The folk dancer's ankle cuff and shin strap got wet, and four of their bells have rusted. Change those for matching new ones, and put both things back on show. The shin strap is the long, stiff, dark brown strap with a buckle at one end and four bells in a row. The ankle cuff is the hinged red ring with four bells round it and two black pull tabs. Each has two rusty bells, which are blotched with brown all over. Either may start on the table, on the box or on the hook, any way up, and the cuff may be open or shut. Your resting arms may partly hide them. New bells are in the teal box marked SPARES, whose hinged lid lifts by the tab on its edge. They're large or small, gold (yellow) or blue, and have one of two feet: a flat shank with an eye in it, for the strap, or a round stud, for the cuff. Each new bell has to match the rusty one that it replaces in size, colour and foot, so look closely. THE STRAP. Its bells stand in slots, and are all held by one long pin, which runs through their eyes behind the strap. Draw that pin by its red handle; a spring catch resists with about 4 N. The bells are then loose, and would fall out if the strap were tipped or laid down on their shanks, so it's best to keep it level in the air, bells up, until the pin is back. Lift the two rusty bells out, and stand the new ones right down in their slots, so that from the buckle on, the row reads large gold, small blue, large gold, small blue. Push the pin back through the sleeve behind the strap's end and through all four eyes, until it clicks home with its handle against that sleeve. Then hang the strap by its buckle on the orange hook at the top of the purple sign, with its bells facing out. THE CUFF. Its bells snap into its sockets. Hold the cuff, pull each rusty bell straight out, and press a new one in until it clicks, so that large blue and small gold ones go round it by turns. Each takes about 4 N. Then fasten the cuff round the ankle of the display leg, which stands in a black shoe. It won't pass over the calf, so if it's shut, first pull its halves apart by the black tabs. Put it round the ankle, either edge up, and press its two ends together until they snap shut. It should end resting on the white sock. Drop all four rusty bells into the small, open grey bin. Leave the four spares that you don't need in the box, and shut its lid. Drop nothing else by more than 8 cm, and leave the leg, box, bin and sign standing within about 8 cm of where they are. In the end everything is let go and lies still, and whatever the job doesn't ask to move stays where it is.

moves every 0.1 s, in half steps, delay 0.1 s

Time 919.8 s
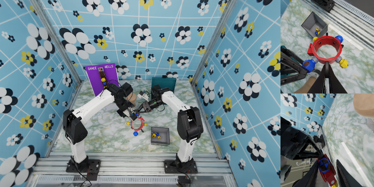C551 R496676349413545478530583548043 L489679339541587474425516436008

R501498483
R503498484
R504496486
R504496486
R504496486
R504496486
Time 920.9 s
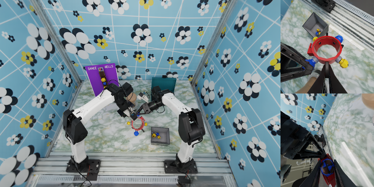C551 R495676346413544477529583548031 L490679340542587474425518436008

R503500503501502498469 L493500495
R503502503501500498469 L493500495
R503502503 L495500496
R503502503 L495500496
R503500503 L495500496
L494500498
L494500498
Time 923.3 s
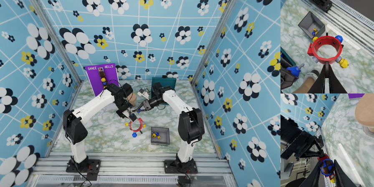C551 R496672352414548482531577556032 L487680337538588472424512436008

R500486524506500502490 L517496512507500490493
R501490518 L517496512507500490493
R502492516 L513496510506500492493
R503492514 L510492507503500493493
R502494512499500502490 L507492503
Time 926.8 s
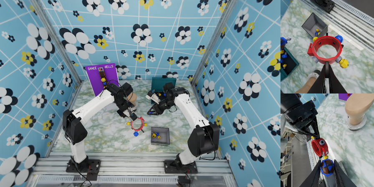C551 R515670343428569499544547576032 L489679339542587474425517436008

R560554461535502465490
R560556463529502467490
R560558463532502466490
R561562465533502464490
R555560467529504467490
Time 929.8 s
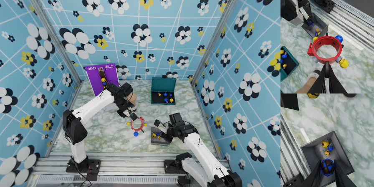C551 R535700322459586529553497585032 L489679339542587474425517436008

hold
R499500497497500501514
R499500497499500502509
R499500497499500502508
hold
hold
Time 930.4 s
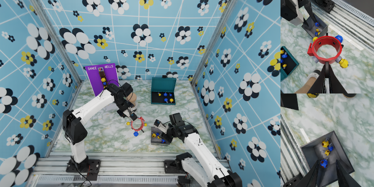C551 R535700322459586529553497584041 L489679339542587474425517436008

hold
R505482513499504502500
R510464526501510503500
R521464553506518502500
R528470575509526504500
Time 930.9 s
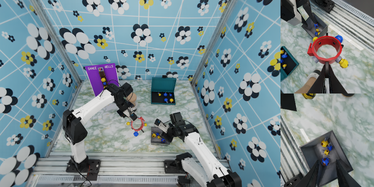C551 R536699324459586530556497583041 L489679339542587474425517436008

R534484587509532504500
R523486569509524504500
R522480579512524503500
R526476592514528502500
R534478604513534501500
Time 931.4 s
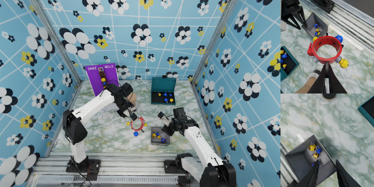C551 R542699335463585537569498573041 L489679339542587474425517436008

R538478610513538501500
R539476612515540500500
R539476612515540500500
R538478614515542500500
R540480615513542499500
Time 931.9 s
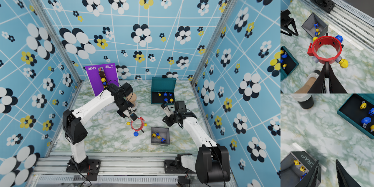C551 R547699351471584545583498556041 L489679339542587474425517436008

R539480612513542499500
R540480613514542497512
R540480613514542497512
R539480611514542497508
R541482611513544499500
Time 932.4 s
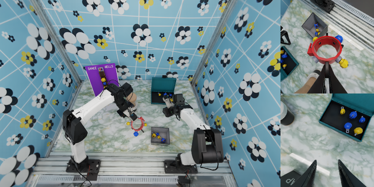C551 R551699368482583553593497536052 L489679339542587474425517436008

R541484611513544499500
R538486608512542498500
R538488610512542497500
R536490609512544497500
R535492606512544497500
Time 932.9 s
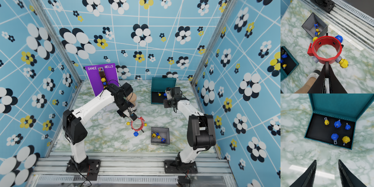C551 R556700386494582557599498514052 L489679339542587474425517436008

R531496605512542497500
R525500604512540497500
R521500598512538497500
R518498575511530496500
R514500563510526498500
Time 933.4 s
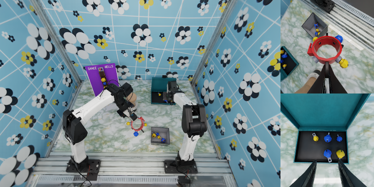C551 R559702403507580559600498492052 L489679339542587474425517436008

R511500555508522497500
R509504556509520495500
R507508549507516494500
R507508540504514495500
R508504536506514496500
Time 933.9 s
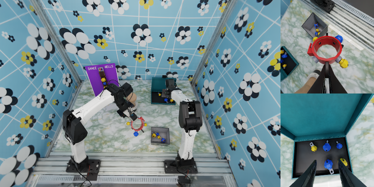C551 R560704410512579560598499482052 L489679339542587474425517436008

R509502534507512494500
R508502532505512493500
R506504535505512493500
R505502533504510495500
R507502525504508495500
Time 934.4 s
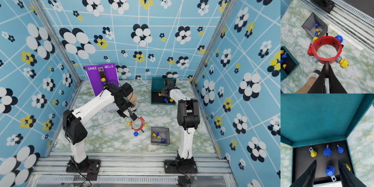C551 R560705414515578561597499477052 L489679339542587474425517436008

R508502517502506494500
R509502515502506494500
R507500514503506493500
R509500515503506493500
R507502514503504493500
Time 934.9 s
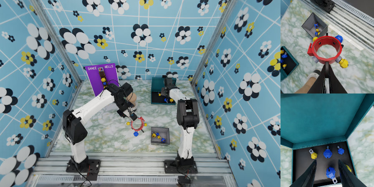C551 R560705415516578561597499475052 L489679339542587474425517436008

R506502511502504494500
R505500509
R503494508
R500494504
R499496502
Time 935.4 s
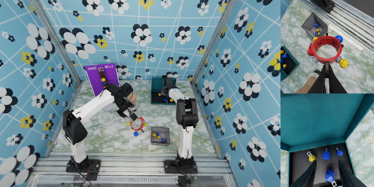C551 R561706417519577561596497473052 L489679339542587474425517436008

hold
hold
R498504504
R497510507504498502500
R496522509
R497534507
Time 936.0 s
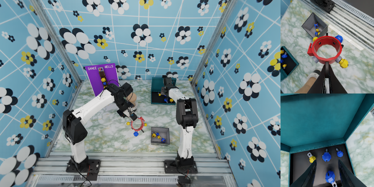C551 R561705418519575563596497473052 L489679339542587474425517436008

R497546501
R499550497
R500550496494498499500
R499548497494498499500
R502546496493498501500
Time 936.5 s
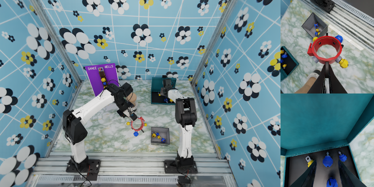C551 R561710420519575563596498473052 L489679339542587474425517436008

R502546494493498501500
R502534494
R502522494
R502516494
R502514494
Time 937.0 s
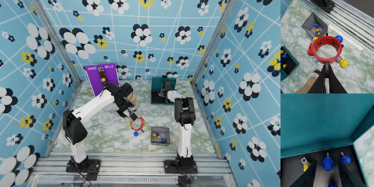C551 R561715420520576562596497473052 L489679339542587474425517436008

R501514492
R501514492
R501514492
R501514492
R501512494497498501460
R500508496498500499460
R501504498498500499465
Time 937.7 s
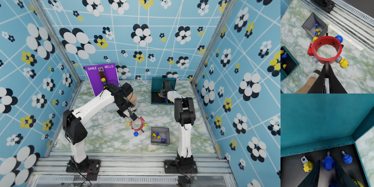C551 R560716419518577562597498474032 L489679339542587474425517436008

R501502498498500499472
R501502498498500499472
R501502498498500499472
R501470498
R501436498
R501438498
R501440503
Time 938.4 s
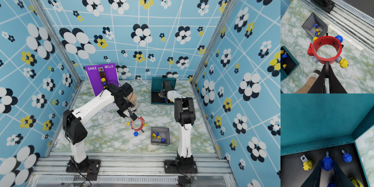C551 R560716419518578559597497474029 L489679339542587474425517436008

R500446504506500501490
R499448506509500499490
R500444511511500500490
R500444511511500500490
R500446511511500500490
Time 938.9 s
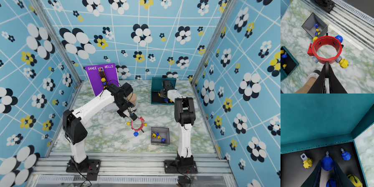C551 R560715418519580557597496475029 L489679339542587474425517436008

R499450513511500500490
R500464511509500499490
R500488504
R503506499
R503512499
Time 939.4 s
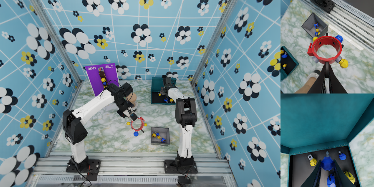C551 R560707420518576562597498475029 L489679339542587474425517436008

R501512498
R501512498
R501512498
R503510499
R501510498
R501510498
R501510498
R502512496
R502510496
R506502481496518500490
R511490464496534500490
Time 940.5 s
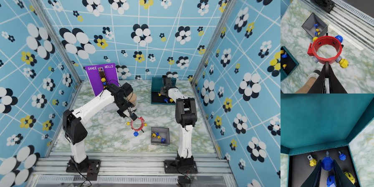C551 R560707420519576562597497474029 L489679339542587474425517436008

R510486437497548501490
R499480412498556504490
R491474400501558503490
R494466404506560502490
R501470431506548501490
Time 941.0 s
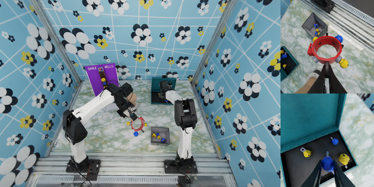C551 R560709407534578552587495450029 L489679339542587474425517436008

R506484426504548502490
R505492417502552501490
R506492426502542501490
R499492421503544499490
R502494416503550499490
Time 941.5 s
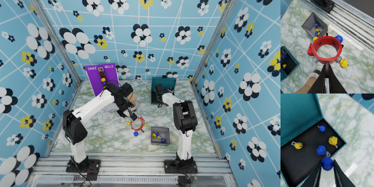C551 R559710394546578542571496429029 L489679339542587474425517436008

R504492430503540499490
R503500423503544499490
R504504415503550499490
R500522419503552499490
R498538429501550498490
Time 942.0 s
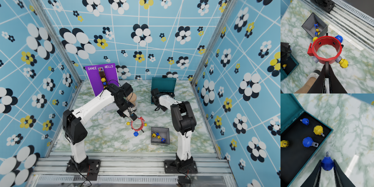C551 R557713382554578531551498414029 L489679339542587474425517436008

R502544451496532494490
R510552463489516491490
R513536471489506491490
R510518476491504492490
R508518475490504493490
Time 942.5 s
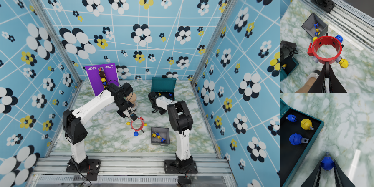C551 R555718378558578525538502408029 L489679339542587474425517436008

R508518475487502494490
R508518475487502494490
R508518475487502494490
R508518475487502494490
R507518475487502494490
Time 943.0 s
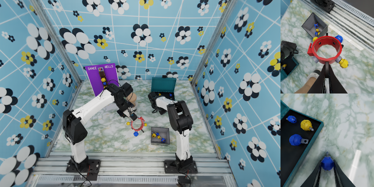C551 R555718378559577526538502407029 L489679339542587474425517436008

R506518476486500496530
R505518478487500499530
R502516481488500502525
R497494501
R494492504
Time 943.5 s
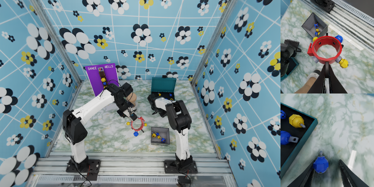C551 R557721375562576520537495407057 L489679339542587474425517436008

R494492504
R494492504
R496464500497496503500
R497436497493494501500
R497430503486478496500
R496426520489466491500
R498436530490456489500
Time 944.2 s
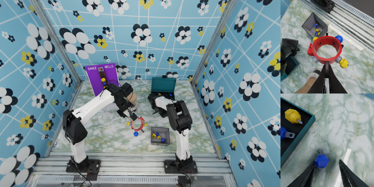C551 R556718371560579515542485410057 L489679339542587474425517436008

R497448532490452487500
R499456532488452486500
R500460530488452486500
R501462529490456487500
R501462529494460489500
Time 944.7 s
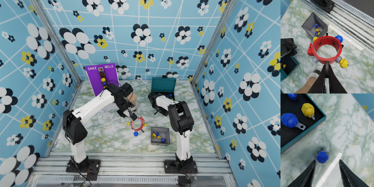C551 R556715372559579517563469429057 L489679339542587474425517436008

R501462529502472490500
R501464529509482493500
R501466529515490496500
R503466529517496496500
R502466531519498497500
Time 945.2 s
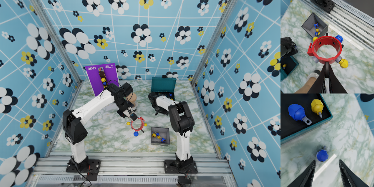C551 R555714372558579519572461442057 L489679339542587474425517436008

R502466531520500498500
R501468529519500497500
R503474523515500496500
R504484515511500496500
R504492511506500496500
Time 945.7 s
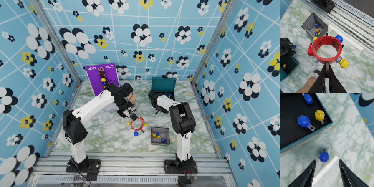C551 R555711375558578524572465440057 L489679339542587474425517436008

R502496505
hold
hold
hold
R498500499490486498500
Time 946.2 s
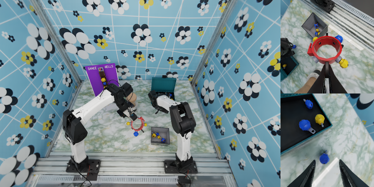C551 R556710376559576526572465440057 L489679339542587474425517436008

R498498499481472494500
R498498499473462491500
R496500498470456489500
R497502497466452488500
R495502496466452488500
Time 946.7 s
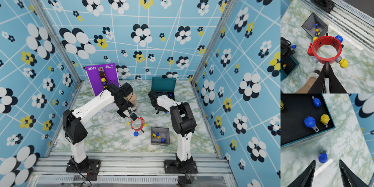C551 R556709376559576528579455457057 L489679339542587474425517436008

R496504494464450489500
R496506494464450489500
R496506494464450489500
R494508493463450490500
R495508491463450490500
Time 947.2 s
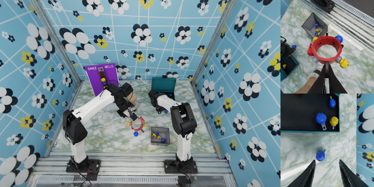C551 R555708377558576530581442492057 L489679339542587474425517436008

R495510491462450492500
R495510491462450492500
R493512491462450492500
R493512491462450492500
R491512490460450491500
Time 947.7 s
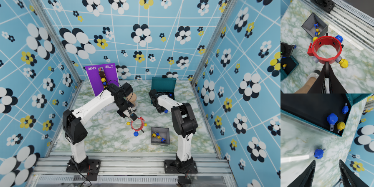C551 R555707377556577532572436527057 L489679339542587474425517436008

R494512489462452492500
R493512491461452494500
R493510491461452494500
R493508491461452494500
R491506492461452494500
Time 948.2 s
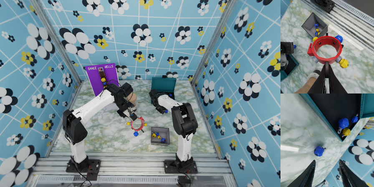C551 R555708377553578532555439558057 L489679339542587474425517436008

R490504493463452495500
R489504495463452495500
R492504494463452495500
R492504494461452494500
R492506494461452494500
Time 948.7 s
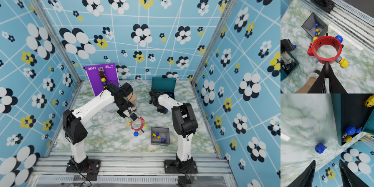C551 R554707377551580531530449581057 L489679339542587474425517436008

R490506493461450494500
R491510492459450493500
R491512490459450493500
R491512490459452493500
R491514490459452493500
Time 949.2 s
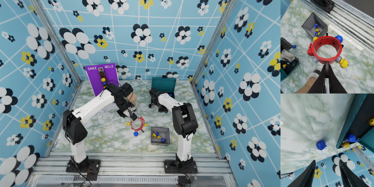C551 R553706377549582531501464593057 L489679339542587474425517436008

R491514490457452493500
R492516488457452493500
R492518488456452492500
R493522486457456493500
R492524488459458493500
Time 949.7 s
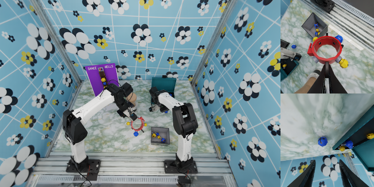C551 R553704377548583530473482595057 L489679339542587474425517436008

R492528488468470497500
R493532486474482500500
R493532486480490502500
R493532486481494503500
R493532486483496504500
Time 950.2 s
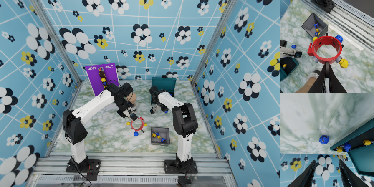C551 R553703377547583529459491591057 L489679339542587474425517436008

R493532486483498504500
R494528489487500505500
R495520491489500504500
R498508495
hold
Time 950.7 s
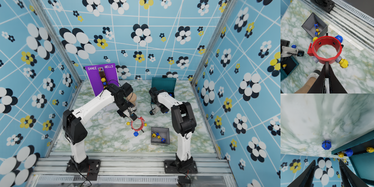C551 R552707376545586524458497591057 L489679339542587474425517436008

hold
hold
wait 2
R496500509503484499500
R493500517504472500500
R493500517504470500500
